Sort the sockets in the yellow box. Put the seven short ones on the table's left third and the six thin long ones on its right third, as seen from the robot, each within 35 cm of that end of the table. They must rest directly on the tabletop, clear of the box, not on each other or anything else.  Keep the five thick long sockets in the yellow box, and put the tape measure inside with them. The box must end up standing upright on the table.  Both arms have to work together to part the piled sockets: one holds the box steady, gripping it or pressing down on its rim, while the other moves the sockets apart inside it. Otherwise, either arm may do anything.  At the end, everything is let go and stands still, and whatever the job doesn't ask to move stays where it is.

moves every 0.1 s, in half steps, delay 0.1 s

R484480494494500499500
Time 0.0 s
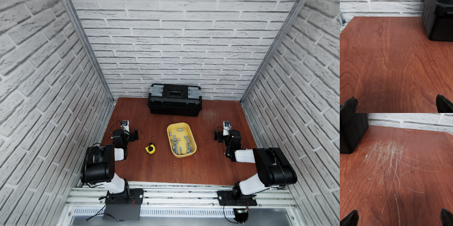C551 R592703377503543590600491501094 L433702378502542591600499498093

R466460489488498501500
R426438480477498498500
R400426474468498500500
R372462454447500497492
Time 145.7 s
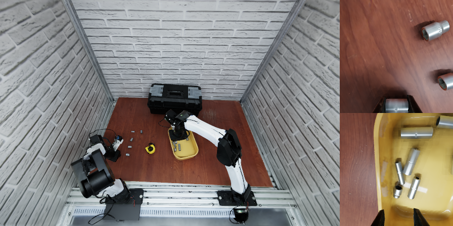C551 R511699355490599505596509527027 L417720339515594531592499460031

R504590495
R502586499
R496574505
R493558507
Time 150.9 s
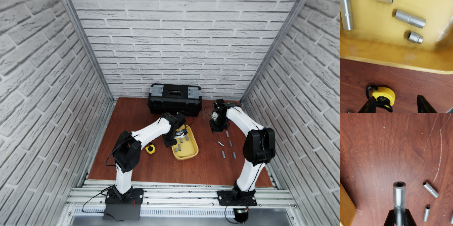C551 R578697370494600503600506498011 L502697348493600505534507406050

R582580536509496506500 L550508485477520523500
R554592536509494506500 L528508481480516521500
R524578535511492505500 L503506479482510517500
R508556533513492505500 L491506480486506515500
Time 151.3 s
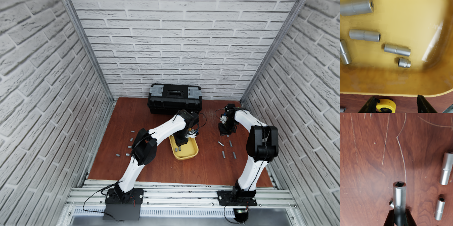C551 R593713371494600501600506496011 L515697350486599499524503403050

R501532533515494504500 L486508483489504512500
R501520530515496504500 L489510488492504510500
R501518523511498505500 L493512490493504507500
R501518519508498504500 L494512492493504507500
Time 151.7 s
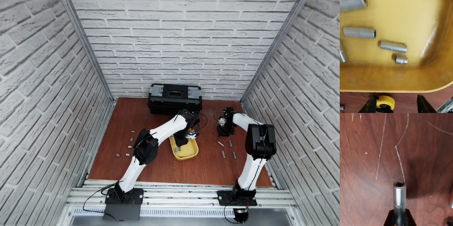C551 R593718373493600505600507498011 L514697348484599498523501403050

R501514516506498506500 L496510493494502506500
R501510516506498506500 L497506495
R501504516506498506500
R502500513505498504500
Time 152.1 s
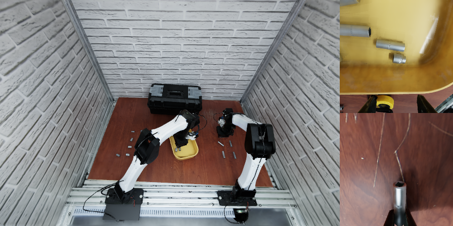C551 R593720373493600506600507498011 L513698347481598495522499403050

R501498512505498504500
R502498511505498504500
R502498511505498504500
R501498509
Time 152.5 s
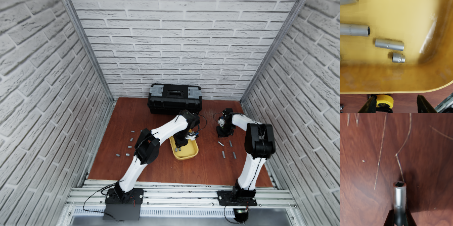C551 R593720374493600507600507499011 L513698347481598495522499402050

R502498506
R502498503
hold
hold
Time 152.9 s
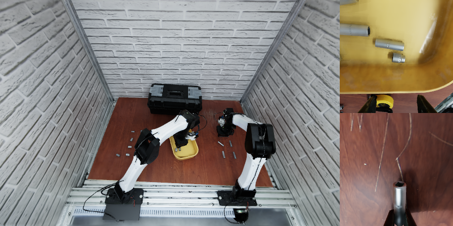C551 R593720375491599508600509499011 L513698347481598495522499402050

hold
hold
R501498502500500500517 L501516497502500499492
R501498502500500500517 L501534494502500499492
R500498500500500500512 L500566493500500500495
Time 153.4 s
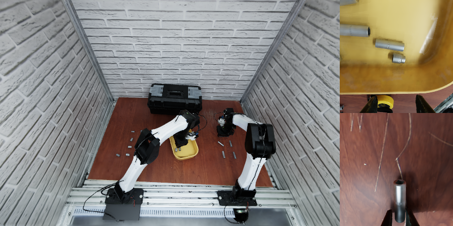C551 R593720375491599508600509499021 L513699347481598495522499402045

L503582493
R500486500 L508576502506498494500
R500474500 L512566507507498493500
R500446500 L515546512507498493500
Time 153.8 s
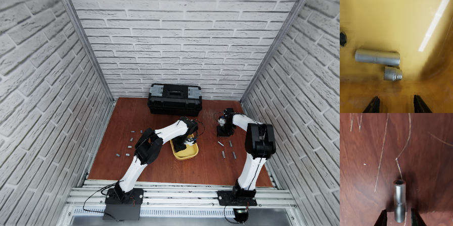C551 R593720375491599508600509499027 L511712345478597492521497402042

R499420503 L511536509506498494500
R501400502 L506532506
R501388497 L500534500
R500400493 L499532498
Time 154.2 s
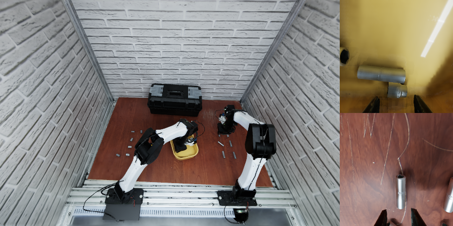C551 R593713376491599508600509499027 L513715346482598496521500402042

R499416488 L496532498
R500446486 L495530496
R500464486 L494528494
R500470490 L494524494
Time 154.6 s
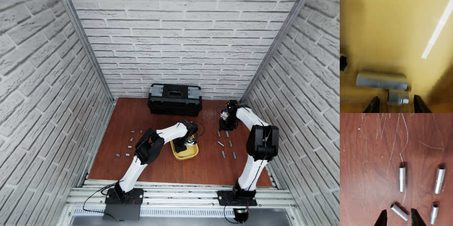C551 R593704376491599508600509499027 L514717347482598496521500402042

R501470494 L494522494
R502470499 L494520494
R501472502 L494520494
R501478502 L494518494
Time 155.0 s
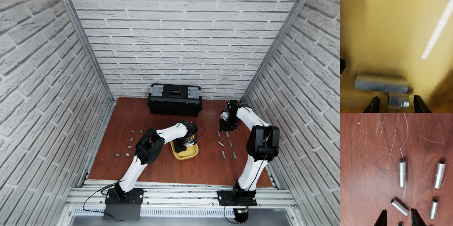C551 R593702375491599507600509499027 L513718347482598496521500402042

R501490502 L496510498
hold
R500504500
R500506500
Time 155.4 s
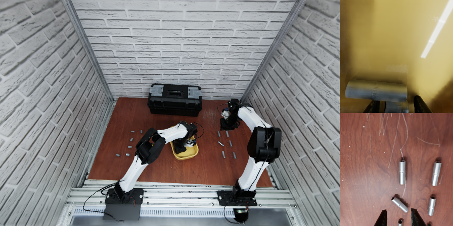C551 R593700375491599509600509499028 L513720346481598495522499402042

R500504500
R500504500
R500504500
R500504500
R500504500
R500504500
R500504500
R500504500
R500504500
R500504500
R499504498
R500504500
R499504498
R499504498
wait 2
L500498500502500499475
L500498500502500499475
L500500500500500500487
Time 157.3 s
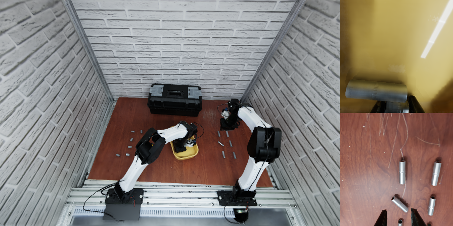C551 R593700375491599509600509499028 L513720346481598495522499402028

L500500500500500500493
L500498500500500500493
L500498500500500500493
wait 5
L503484501
L504468499
L508436502
